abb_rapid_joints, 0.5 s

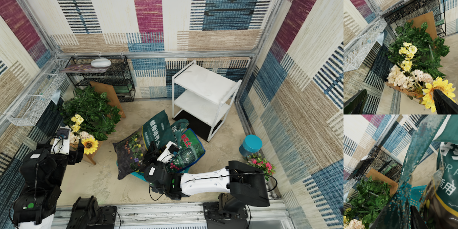R joints 78 87 45 32 71 59, 233 11 249, 99 12 -8, 2 -66 -75, 31. L joints 3 27 54 -42 -12 26, 213 351 349, 92 26 -28, 10 -87 -48, 94. Camera -105 -58 893, 62 -1 -78, -3 -100 -1
T_ROB_R: MoveAbsJ [77.7,87.2,45.1,31.7,70.9,58.9], vmax, fine, tool0;
T_ROB_R: g_MoveTo 31.0;
T_ROB_L: MoveAbsJ [3.4,27.4,53.5,-41.9,-12.1,26.0], vmax, fine, tool0;
T_ROB_L: g_MoveTo 93.6;

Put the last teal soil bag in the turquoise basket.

T_ROB_R: MoveAbsJ [78.3,86.6,44.1,31.0,71.3,58.3], vmax, fine, tool0;
T_ROB_R: g_MoveTo 72.2;
